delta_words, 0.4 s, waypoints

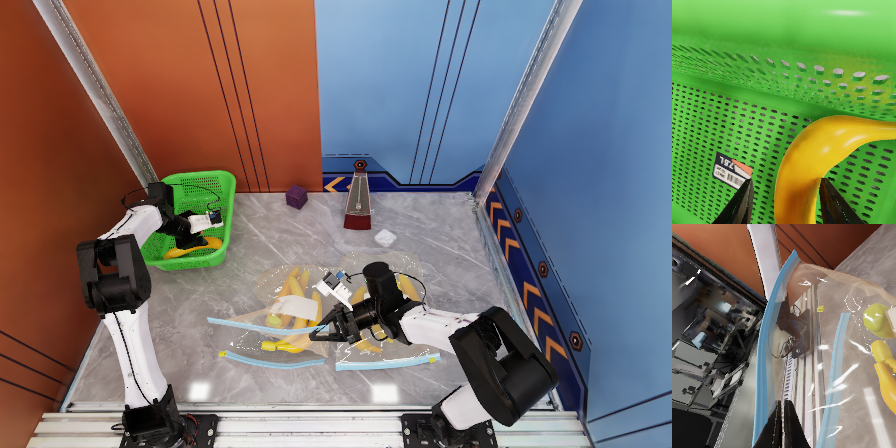R -48 714 292, -93 13 -35, -13 77 63, 3. L -420 824 653, 25 88 40, 32 32 -89, 48. Camera 880, 0 76 65, 100 0 0

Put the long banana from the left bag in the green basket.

R close 3 L left 9 up 84 near 14 tipnear 1 tipright 1 open 1
